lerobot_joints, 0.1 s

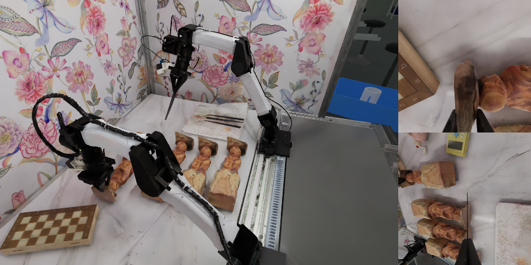R joints -3 122 131 -91 -29 6, 429 -245 225, 15 47 -87, -9 -87 -49, 2. L joints -10 149 147 -85 0 -10, 496 217 75, 5 -1 -100, 0 -100 1, 23. Camera 11 595 675, 28 -75 -59, -94 -34 -1
{"right_j1.pos": -2.9, "right_j2.pos": 122.5, "right_j3.pos": 131.3, "right_j4.pos": -90.8, "right_j5.pos": -29.0, "right_j6.pos": 6.2, "right_grip.pos": 2, "left_j1.pos": -9.9, "left_j2.pos": 148.9, "left_j3.pos": 146.7, "left_j4.pos": -85.3, "left_j5.pos": 0.5, "left_j6.pos": -10.0, "left_grip.pos": 25}

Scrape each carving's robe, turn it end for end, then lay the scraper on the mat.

{"right_j1.pos": -3.3, "right_j2.pos": 120.9, "right_j3.pos": 130.8, "right_j4.pos": -91.3, "right_j5.pos": -29.1, "right_j6.pos": 5.4, "right_grip.pos": 0, "left_j1.pos": -9.7, "left_j2.pos": 148.6, "left_j3.pos": 146.8, "left_j4.pos": -84.6, "left_j5.pos": 0.4, "left_j6.pos": -10.6, "left_grip.pos": 0}
